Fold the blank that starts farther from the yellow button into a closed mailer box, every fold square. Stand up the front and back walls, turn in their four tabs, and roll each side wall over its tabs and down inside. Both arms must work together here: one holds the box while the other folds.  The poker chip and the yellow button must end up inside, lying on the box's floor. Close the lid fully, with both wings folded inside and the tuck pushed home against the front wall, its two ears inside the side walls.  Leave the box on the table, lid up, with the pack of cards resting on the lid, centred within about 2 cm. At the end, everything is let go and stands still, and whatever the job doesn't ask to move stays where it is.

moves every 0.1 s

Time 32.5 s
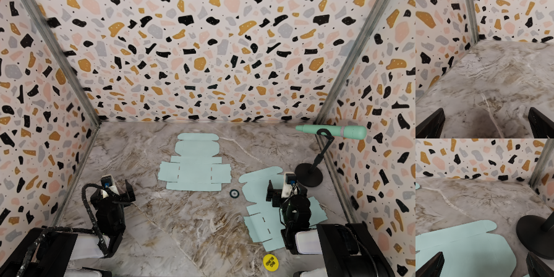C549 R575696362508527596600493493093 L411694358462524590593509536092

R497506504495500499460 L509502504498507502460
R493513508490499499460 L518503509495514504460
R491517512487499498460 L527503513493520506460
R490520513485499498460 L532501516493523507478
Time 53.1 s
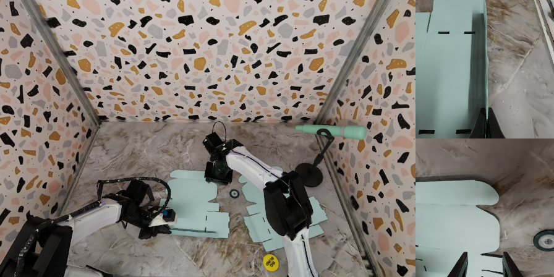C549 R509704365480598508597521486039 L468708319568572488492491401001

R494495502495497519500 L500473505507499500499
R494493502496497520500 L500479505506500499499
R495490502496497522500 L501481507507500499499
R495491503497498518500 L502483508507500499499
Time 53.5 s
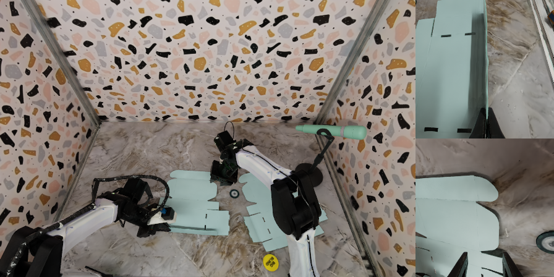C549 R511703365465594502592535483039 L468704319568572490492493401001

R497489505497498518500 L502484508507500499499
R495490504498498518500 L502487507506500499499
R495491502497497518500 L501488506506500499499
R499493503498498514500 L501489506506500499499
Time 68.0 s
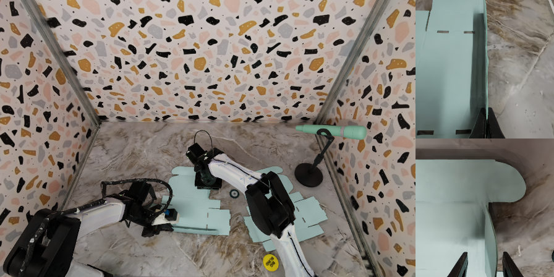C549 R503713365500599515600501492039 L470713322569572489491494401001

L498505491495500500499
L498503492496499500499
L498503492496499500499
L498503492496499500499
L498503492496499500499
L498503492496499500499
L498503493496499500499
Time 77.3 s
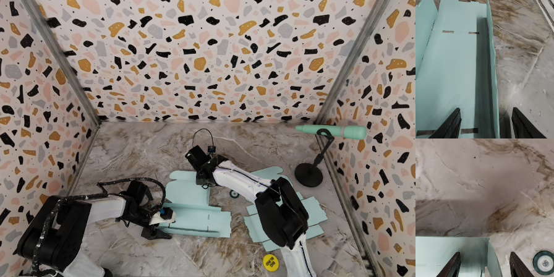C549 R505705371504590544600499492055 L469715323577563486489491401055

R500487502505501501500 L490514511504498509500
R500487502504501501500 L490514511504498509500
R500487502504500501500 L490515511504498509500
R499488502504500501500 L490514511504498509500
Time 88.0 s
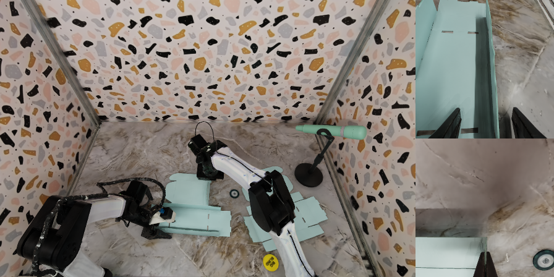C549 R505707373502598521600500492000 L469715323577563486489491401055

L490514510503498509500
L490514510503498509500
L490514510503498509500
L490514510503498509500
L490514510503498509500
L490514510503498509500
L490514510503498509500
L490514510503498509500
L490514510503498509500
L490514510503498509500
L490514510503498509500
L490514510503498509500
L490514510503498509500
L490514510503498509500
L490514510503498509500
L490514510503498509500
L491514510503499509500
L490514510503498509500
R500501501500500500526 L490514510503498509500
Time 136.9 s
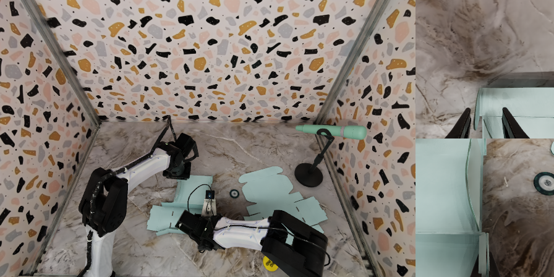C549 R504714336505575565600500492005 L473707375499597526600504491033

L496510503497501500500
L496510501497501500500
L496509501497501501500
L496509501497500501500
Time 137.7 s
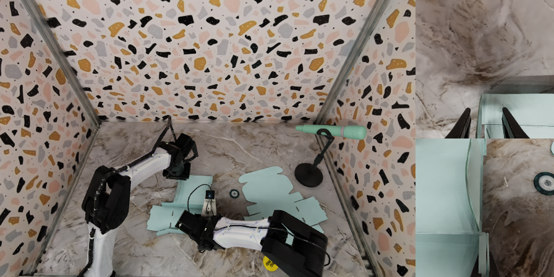C549 R504714336505575565600500492005 L472710376498597523600504491033

hold
hold
L500500500500500500466
L500500500500500500466
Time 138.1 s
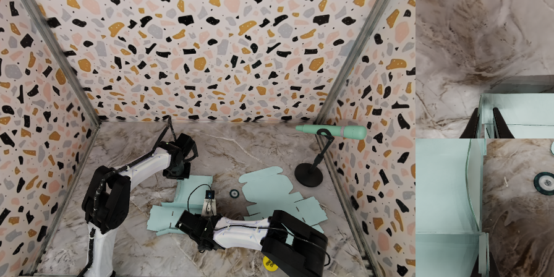C549 R504714336505575565600500492005 L472710376498597523599504491014

L500500500500500500486
L502500499
L502500499
L502500500
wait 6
L501500500500500499526
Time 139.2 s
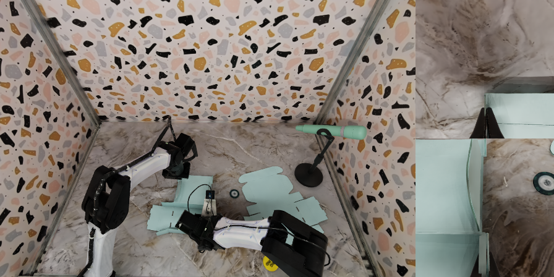C549 R504714336505575565600500492005 L471710376498597523599505491004

L501500500500500499526
L501500500500500500518
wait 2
L499499501
L498495498
L497491495499500502500
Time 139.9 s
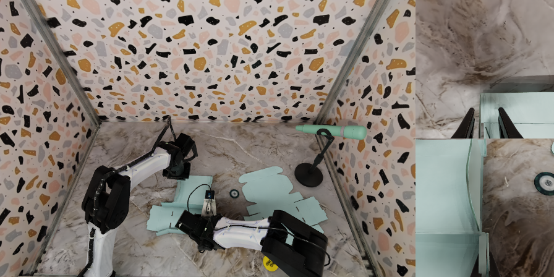C549 R504714336505575565600500492005 L472710376499598522600503491025

L497484493
L497477491
L496472491
L496468489
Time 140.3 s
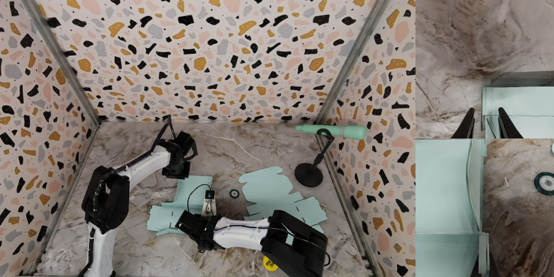C549 R504714336505575565600500492005 L471707375498598520599504491025

L498467492502499500500
L499467495504499499500
L499472497504499499500
L498477498503499499500
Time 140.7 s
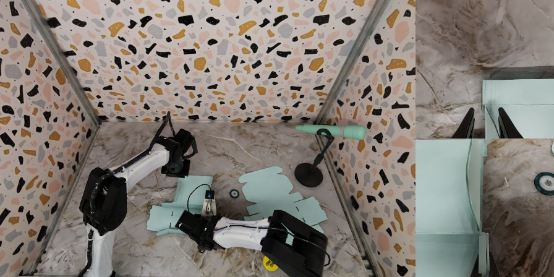C549 R504714336505575565600500492005 L472703374498598521599504491025

L498481497
L498483497
L498484497
L498484497
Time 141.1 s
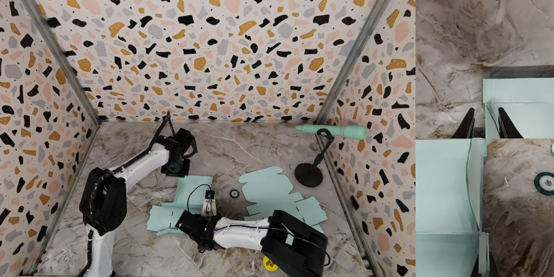C549 R504714336505575565600500492005 L471702374498598520599504491025

L499485498
L499488499
L499495499
hold
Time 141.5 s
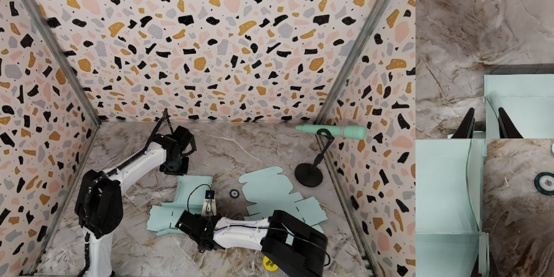C549 R504714336505575565600500492005 L471698374499597523600503492025

L500503499
L500503499
L500503499
L500503499
L500503500
L500503500
L500502500
L500502500
L500502500
L500502500
L499502500
L499502500
L500502500
L500502500
L500502500
L500499499500502493490
L502495498501504485490
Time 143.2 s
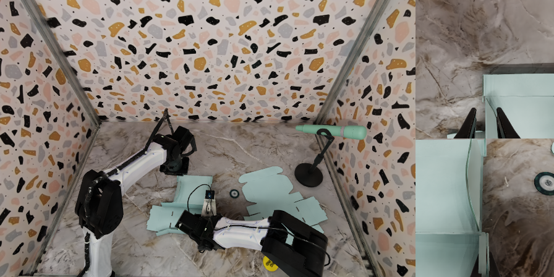C549 R504714336505575565600500492005 L472699373500598522600502491019

L495492490501505479495
L485482487503504474500
L483479484504503472500
L488481482503504471500
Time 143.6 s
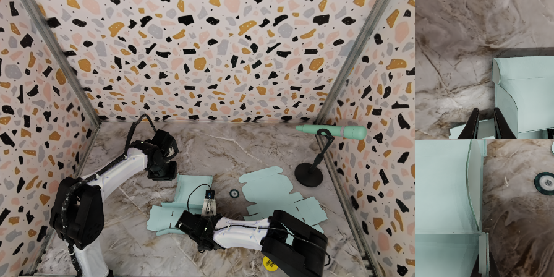C549 R504714336505575565600500492005 L463698367519597518598482493016

L496493479501506471500
L501502476499508471500
L502508474498508472500
L504509474498509472500
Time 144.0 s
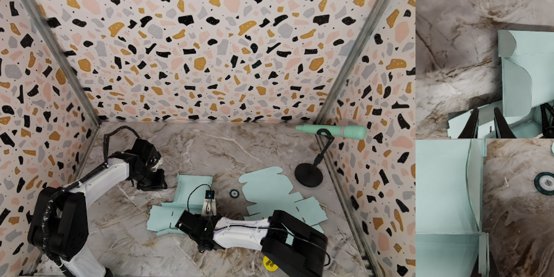C549 R504714336505575565600500492005 L459702357540591510592460494016

L504511485501506478500
L503515494504503484500
L506517499506502489500
L508520500506502492500
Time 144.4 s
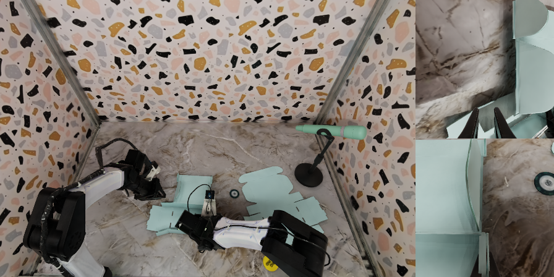C549 R504714336505575565600500492005 L457709352550586507587450495016

L507517493504502494500
L506514485502502494500
L507508478501501495500
L509501475502501495500
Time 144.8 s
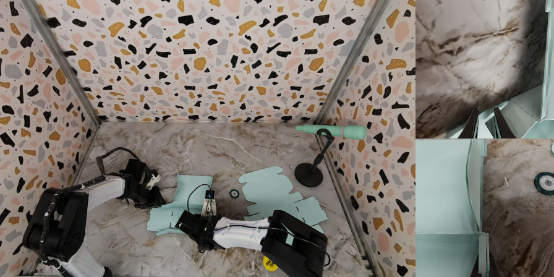C549 R504714336505575565600500492005 L457716347550586506586450495016

L514493479504500495500
L518493479503500495500
L521495484502500495500
L521496488502499496500
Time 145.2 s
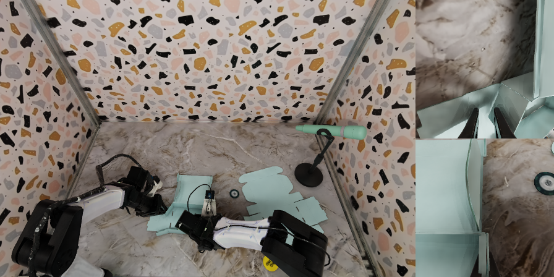C549 R504714336505575565600500492005 L461715339552585506586449495016

L518496492502500496500
L514496494502501497500
L501492491500502497500
L491488485498504498500
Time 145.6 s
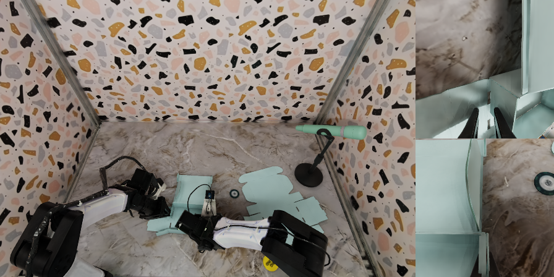C549 R504714336505575565600500492005 L464714336552585505585448494016

L484478476498503498500
L479471470498501498500
L483473461499500497500
L487481452499500497500
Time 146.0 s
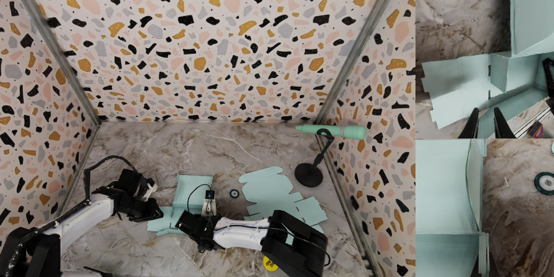C549 R504714336505575565600500492005 L457705330552585508586449494016

L494492457497501497500
L498502467499502496500
L502509477503502495500
L504518485504502495500
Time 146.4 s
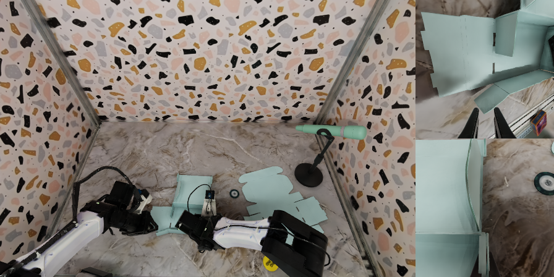C549 R504714336505575565600500492005 L455707319551586508586449494016

L507520496506502495500
L508518508504502495500
L508516512501502496500
L509510520500502496500
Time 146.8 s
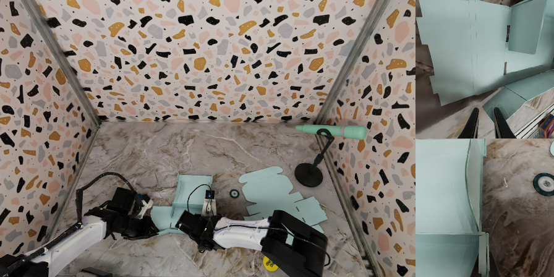C549 R504714337506575566600499492005 L455712320552585508585448494016

L510504526501501496500
R497501499 L513504530502500497500
R496501499 L517505528503500497500
R495501499 L521505519
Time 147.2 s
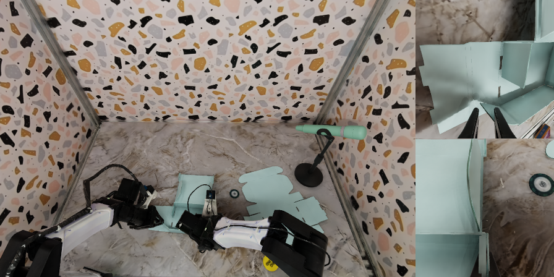C549 R505714337507575566600498491005 L459712329554584510584447493016

R495501499 L520506510
R496501500 L516506503497501499500
R497501500 L512502504
L502494502500502498500
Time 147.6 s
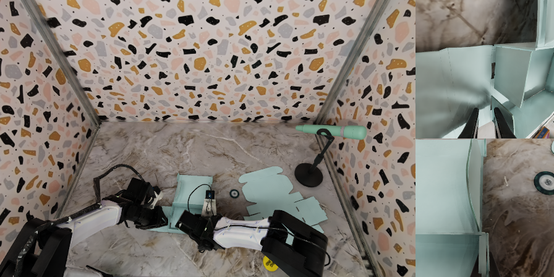C549 R504714336505576565600500492005 L463715328553585506585448494016

L493490498500504499500
L482485498500505499500
L473479502502504498500
L472476506505503498500
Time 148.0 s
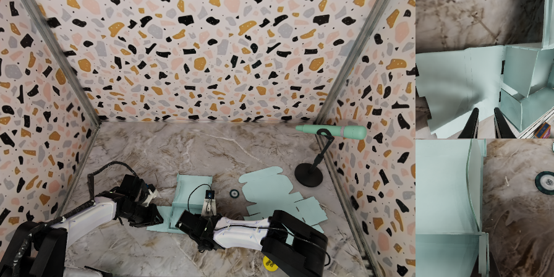C549 R504714336505576565600501492005 L456712330551586506586450495016

L477477505506504497500
L484481502505505497500
L488484502504505496500
L493486502504504496500
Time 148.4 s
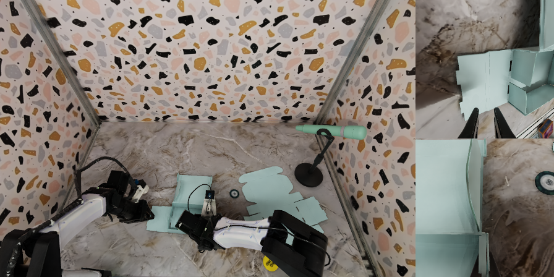C549 R504714336505576565600501492005 L449708332550586508587451493016

L496487504504502495500
L498487505504501495500
L498487507505500495500
L498487509505500495500
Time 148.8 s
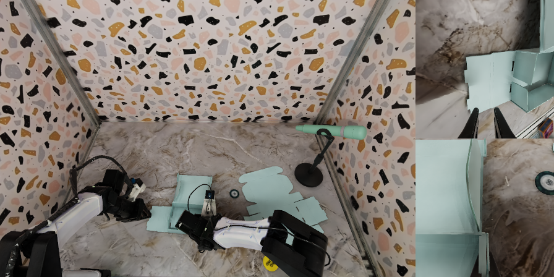C549 R504714336505576565600501492005 L447707332550586509587451494016

L498487509505499495500
L499487510505499495500
L500488508505500495500
L502489506504501495500
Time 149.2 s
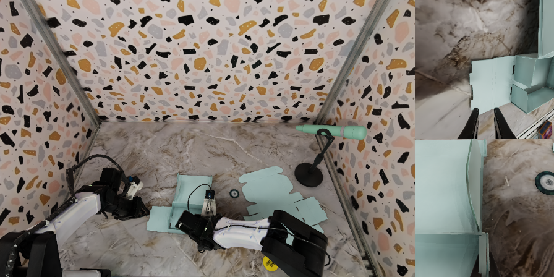C549 R504714336505576565600500492005 L445706334549586512587451495016

L503490505504501495500
L504490504504502496500
L504491504504502496500
L504491504504502496500
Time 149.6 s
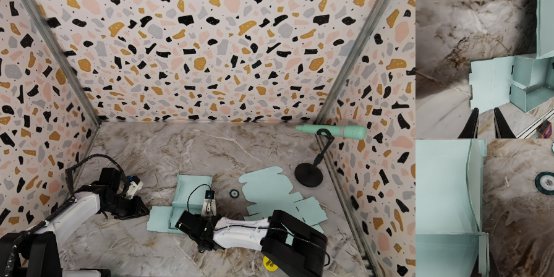C549 R504714336505575565600500492005 L445705335550586512586450494016

L504492503503501496500
L503494502502501497500
L502497501
hold
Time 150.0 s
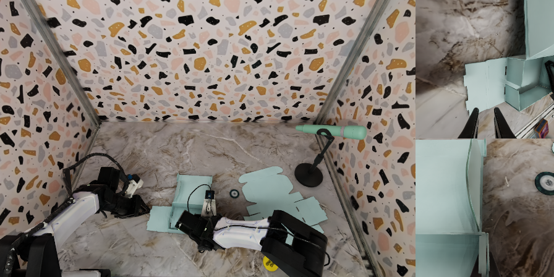C549 R504714336505575566600500492005 L446703335553584514585447492016

hold
hold
hold
L505497507495498500540
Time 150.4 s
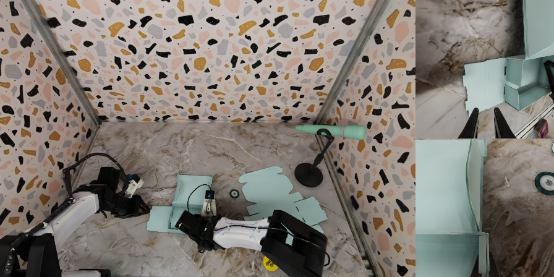C549 R504714336505575566600500492005 L446703336553583514585447492025

L511493515490496501540
L518489525488497501521
L523491527486499501500
L521495523485499502500
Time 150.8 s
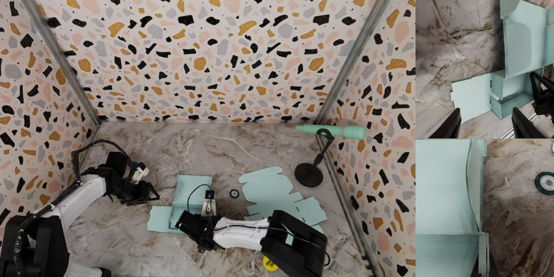C549 R504714336505575566600500492005 L452697346554583509584446495055

L520496523485499503500
L520497522485499503500
L519499519486499503500
L517508521492499503500
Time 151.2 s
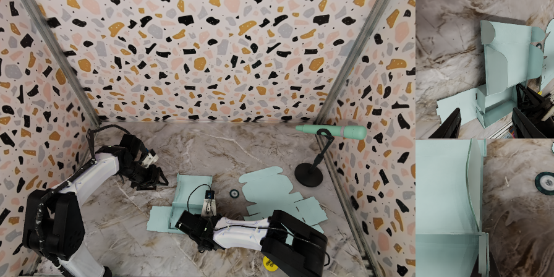C549 R504714336505575566600500492005 L459692357554584503584446498055

L515517524497500502500
L511519518
L507527510
L505533502
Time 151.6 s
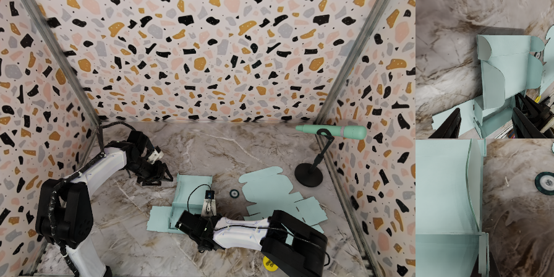C549 R504714336505575566600500492005 L462695362554584502584446497055

L505538497
L505544493497499503500
L508540493496498503500
L510534492495498503500
